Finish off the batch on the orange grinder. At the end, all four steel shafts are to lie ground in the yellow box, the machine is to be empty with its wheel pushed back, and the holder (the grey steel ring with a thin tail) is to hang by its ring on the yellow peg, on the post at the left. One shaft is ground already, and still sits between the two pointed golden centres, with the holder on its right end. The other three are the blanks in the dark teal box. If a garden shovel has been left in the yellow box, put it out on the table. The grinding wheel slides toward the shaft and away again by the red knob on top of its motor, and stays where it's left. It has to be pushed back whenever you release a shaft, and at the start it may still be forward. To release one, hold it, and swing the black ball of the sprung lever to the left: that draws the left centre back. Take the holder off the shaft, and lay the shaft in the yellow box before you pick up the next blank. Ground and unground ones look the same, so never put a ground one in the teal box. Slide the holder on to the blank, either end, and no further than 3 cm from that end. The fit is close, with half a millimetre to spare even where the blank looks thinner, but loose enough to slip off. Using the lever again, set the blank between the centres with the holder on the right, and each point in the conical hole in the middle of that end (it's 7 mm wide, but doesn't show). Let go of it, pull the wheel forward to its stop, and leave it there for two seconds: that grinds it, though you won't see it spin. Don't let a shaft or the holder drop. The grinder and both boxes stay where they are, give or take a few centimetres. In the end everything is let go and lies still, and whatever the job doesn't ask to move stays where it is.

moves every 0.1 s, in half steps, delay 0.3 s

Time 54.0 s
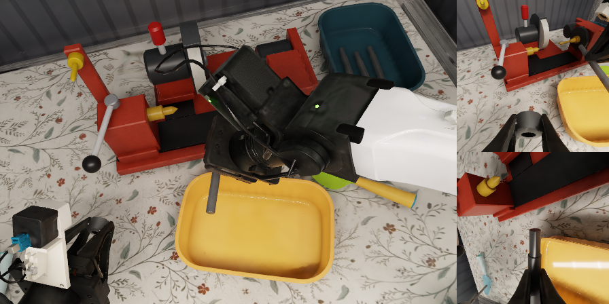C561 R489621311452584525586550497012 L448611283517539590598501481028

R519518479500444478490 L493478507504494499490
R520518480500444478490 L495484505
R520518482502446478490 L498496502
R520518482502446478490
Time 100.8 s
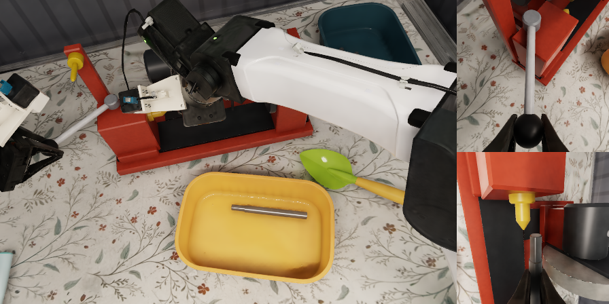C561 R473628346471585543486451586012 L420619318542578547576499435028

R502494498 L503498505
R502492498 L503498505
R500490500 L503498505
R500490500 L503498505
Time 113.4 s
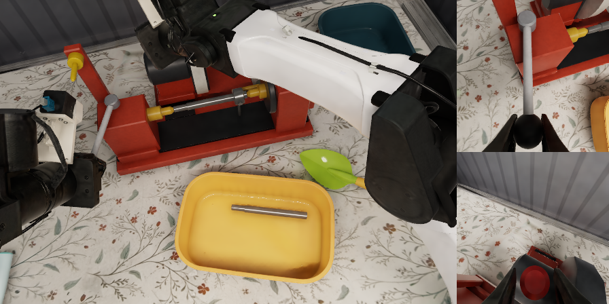C561 R461610372448555565578501562033 L438619311506578563599500490028

R502504498
R502504498
R502504498500500500493
R503504496500500500493
R504504489498500500494
R506504481498500498504
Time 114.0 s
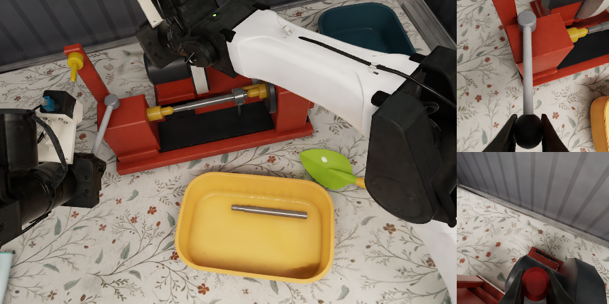C561 R460610372447555565578501562024 L438619311506578563599500490028

R506504471
R512504464
R514504460495502495500
R515504456493502493500
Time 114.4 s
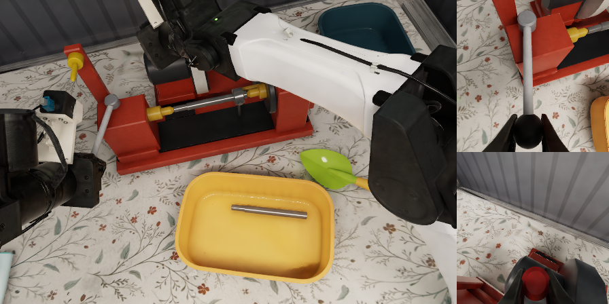C561 R460610371446552566578502562024 L438619311506578563599500490028

R515504456492502490500
R515504458492502490500
R515504458492502490500
R515504458492502490500
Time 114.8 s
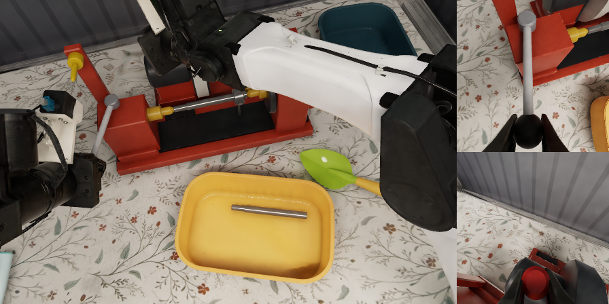C561 R461610369445550567578502562024 L438619311506578563599500490028

R515504458492502490500
R513504464492502490500
R513504468492502490500
R512504472492502490500
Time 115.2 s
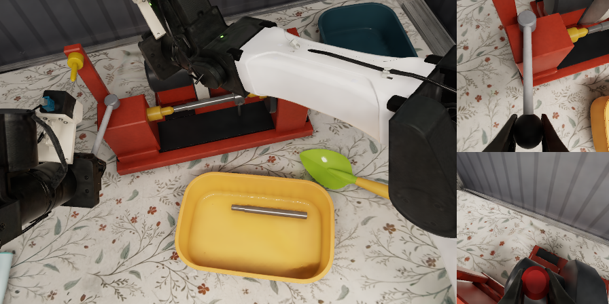C561 R461610367445550567578502562024 L438619311506578563599500490028

R512504472492502490500
R514504472492502490500
R512504472492502490500
R511504474492502490500
R512504480491502492500
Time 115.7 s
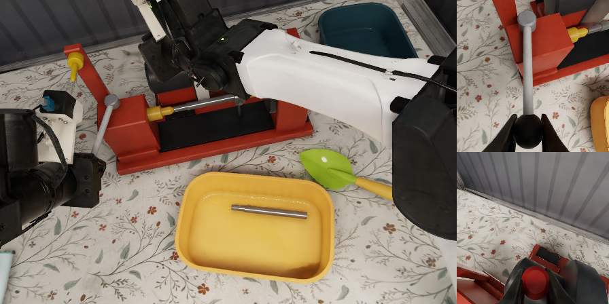C561 R462610366446550567578502562024 L438619311506578563599500490028

R509504486493500493500
R508504491495498495500
R507500495
R505500495
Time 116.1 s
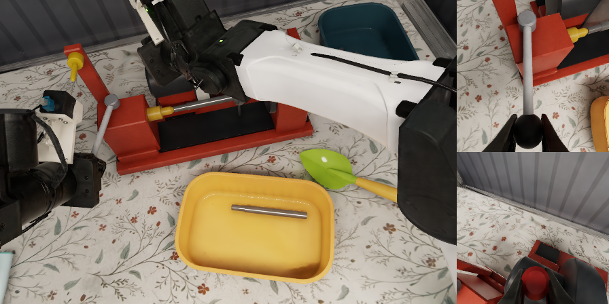C561 R462610363447553567579502561024 L438619311506578563600500490028

R507500495
R507500495
R505500495
R505500495
R505500495
R507500495
R507500495
R507500495
R507500495
R507500495
R505500495
R505500495
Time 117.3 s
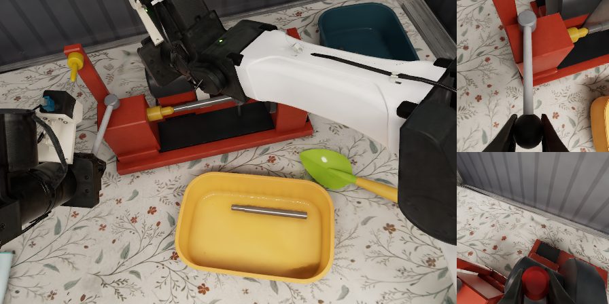C561 R462610363447553567579502561024 L438619311506578563600500490028

R507500495
R507500495
R505500495
R507500495
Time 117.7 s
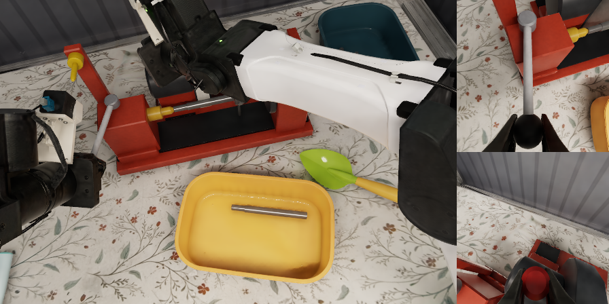C561 R462610363447553567579502561024 L438619311506578563600500490028

R507500495
R505500495
R507500495
R507500495
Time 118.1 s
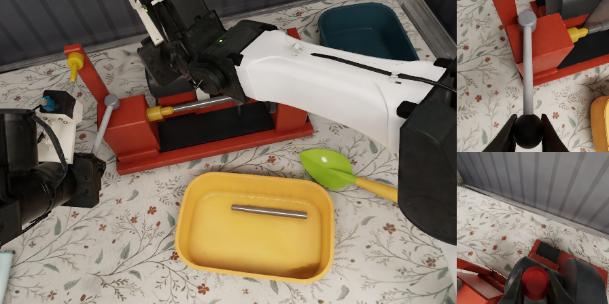C561 R462610363447553567579502561024 L438619311506578563600500490028

R507500495
R505500495
R507500495
R507500495
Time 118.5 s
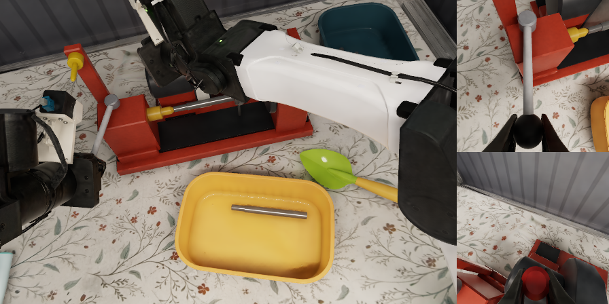C561 R462610363447553567579502561024 L438619311506578563600500490028

R505500495
R505500495
R507500495
R507500495
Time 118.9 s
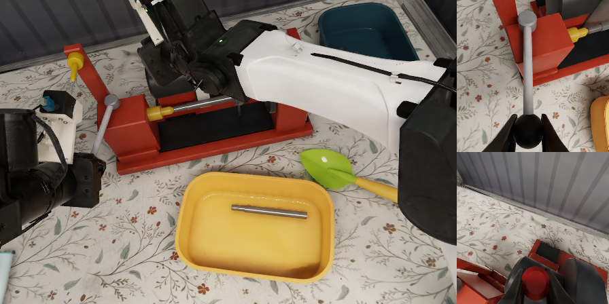C561 R462610363447553567579502561024 L438619311506578563600500490028

R504500499
R504500503
R501500515
R499500526
R494500538
R493502544
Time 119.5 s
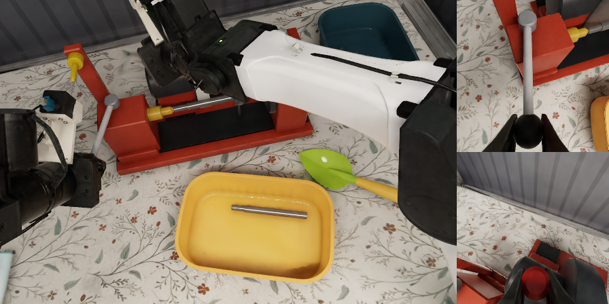C561 R462610363447553567579502561024 L438619311506578563600500490028

R487502544
R486502550505496503500
R484502556509496506500
R484500560511496506500
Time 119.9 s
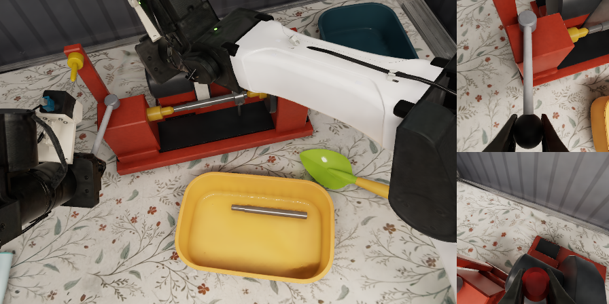C561 R462610363450559563580502561024 L438619311506578563600500490028

R481500562513496509500
R481502562513496509500
R481500562513496509500
R482502558513496509500
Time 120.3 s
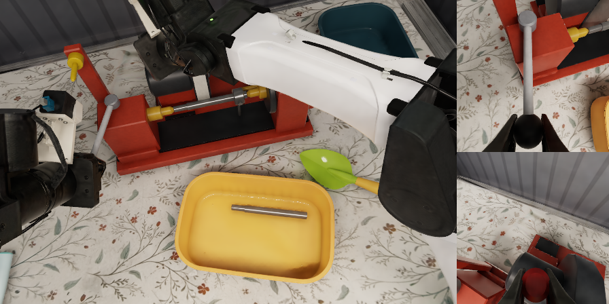C561 R462610365451561563580502560024 L438619311506578563600500490028

R483502554513496509500
R484502548513496509500
R484500548513496509500
R484500548513494509500
